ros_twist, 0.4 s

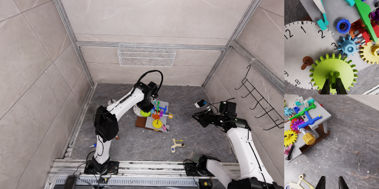R 259 -264 222, 59 45 -67, 61 -79 1, 20. L 315 47 181, 11 -9 -99, -69 -73 -1, 10. Camera -119 83 849, 65 -1 -76, 1 -100 3

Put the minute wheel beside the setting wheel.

right_twist: {linear: {x: 0.000, y: 0.000, z: 0.000}, angular: {x: 0.00, y: 0.00, z: 0.00}}
right_gripper: {position: 0.020}
left_twist: {linear: {x: 0.003, y: 0.005, z: -0.027}, angular: {x: -0.03, y: -0.04, z: 0.02}}
left_gripper: {position: 0.000}
